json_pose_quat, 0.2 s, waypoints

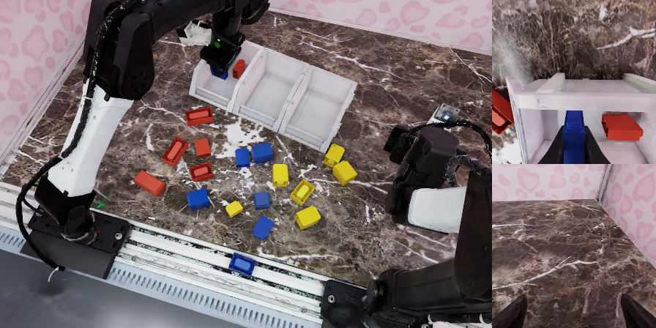R 367 -350 84, 87 -30 -40, -28 -95 11, 91. L 437 138 66, 2 16 -99, 98 -19 -1, 15. Camera -93 -75 714, 42 11 -90, 27 -96 1
{"right": {"position": [0.367, -0.350, 0.084], "rotation": [0.123, 0.833, -0.087, 0.533], "gripper": 0.091}, "left": {"position": [0.437, 0.138, 0.066], "rotation": [0.056, -0.769, -0.634, -0.057], "gripper": 0.015}}

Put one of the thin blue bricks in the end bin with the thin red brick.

{"left": {"position": [0.443, 0.135, 0.052], "rotation": [0.043, -0.775, -0.628, -0.053], "gripper": 0.000}}
